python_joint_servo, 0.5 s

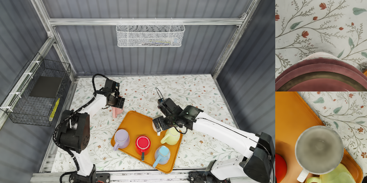R joints 46 81 67 -50 12 21, 254 -86 161, 42 17 -89, 38 -93 0, 97. L joints -14 104 75 -31 1 1, 432 194 90, 46 -14 -88, -28 -96 1, 87. Camera -118 60 882, 63 -1 -78, -2 -100 -1
right.servo_j([0.806, 1.421, 1.171, -0.876, 0.204, 0.373])
right.gripper.move(0.097)
left.servo_j([-0.250, 1.821, 1.305, -0.548, 0.018, 0.022])
left.gripper.move(0.087)

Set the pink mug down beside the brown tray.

left.servo_j([-0.251, 1.842, 1.287, -0.522, 0.015, 0.024])
left.gripper.move(0.097)
